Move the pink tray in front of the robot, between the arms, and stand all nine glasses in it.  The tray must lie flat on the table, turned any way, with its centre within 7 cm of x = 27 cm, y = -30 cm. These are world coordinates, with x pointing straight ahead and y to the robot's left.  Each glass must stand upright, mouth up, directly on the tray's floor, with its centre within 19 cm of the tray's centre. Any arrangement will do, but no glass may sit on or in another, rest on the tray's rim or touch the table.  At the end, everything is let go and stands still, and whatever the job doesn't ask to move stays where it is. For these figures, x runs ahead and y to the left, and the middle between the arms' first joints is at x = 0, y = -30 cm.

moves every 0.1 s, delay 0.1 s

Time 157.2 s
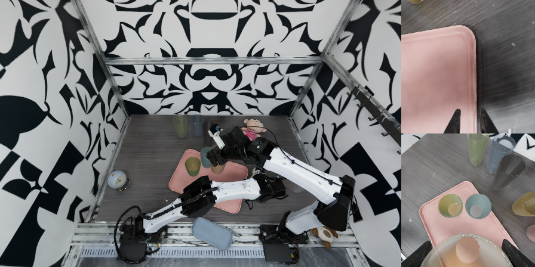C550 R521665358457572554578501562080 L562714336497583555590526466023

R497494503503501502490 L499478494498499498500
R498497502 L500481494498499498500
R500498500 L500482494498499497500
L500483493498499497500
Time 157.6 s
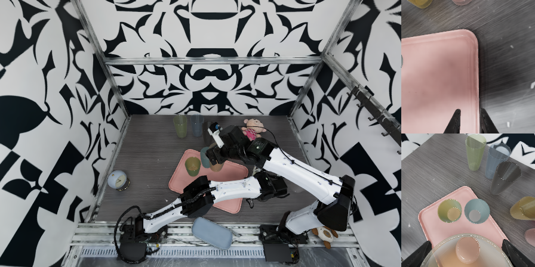C550 R520663359456569557579500561080 L562709336497583555590526466023

L500484493498499498500
L501484494499499497500
L502486494499499496500
L500491494498499498500
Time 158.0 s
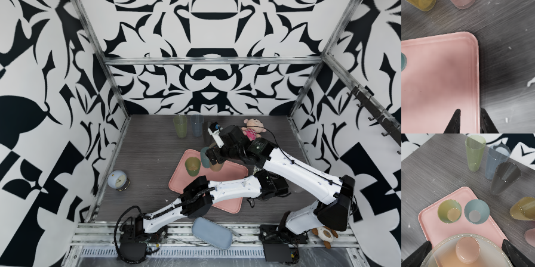C550 R520663359456569557579500561080 L562707336497583555590526466023

L500492495498499498500
L500492495498499498500
L501492495499499497500
L501493496499499497500
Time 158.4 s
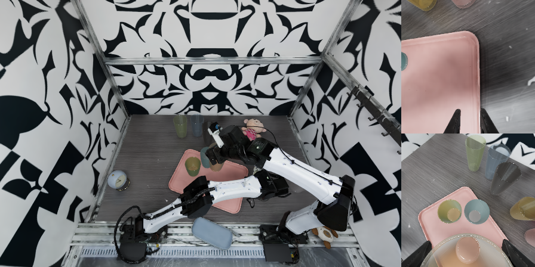C550 R520663359456569557579500561080 L562707335496583555590527466023

L501493496499499497500
L501496498
hold
L499502500
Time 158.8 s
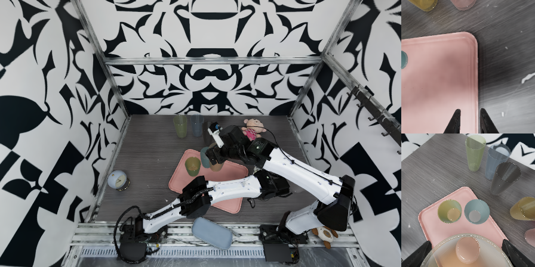C550 R520663359456569557579500561080 L562705334498584555591523467023

L499502500
L499502500
L499502501
L499502501
